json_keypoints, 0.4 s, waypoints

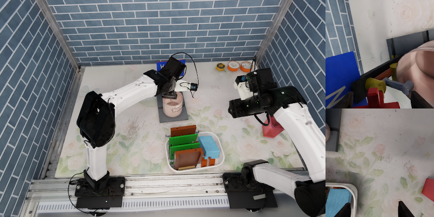R 236 -266 213, 45 8 -89, 17 -98 0, 59. L 409 -14 182, 65 -21 -73, -72 14 -68, 76. Camera -179 35 836, 57 0 -82, -3 -100 -2
{"right": {"points": [181.0, -275.6, 319.8, 228.8, -226.5, 213.6, 242.5, -304.5, 213.2]}, "left": {"points": [330.6, 10.8, 270.2, 374.0, -7.5, 149.8, 443.2, -21.0, 215.2]}}

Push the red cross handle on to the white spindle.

{"right": {"points": [181.1, -275.6, 319.6, 228.8, -226.3, 213.4, 242.5, -304.6, 213.0]}, "left": {"points": [284.3, 54.1, 308.5, 321.1, 27.6, 187.4, 396.5, 37.2, 246.6]}}
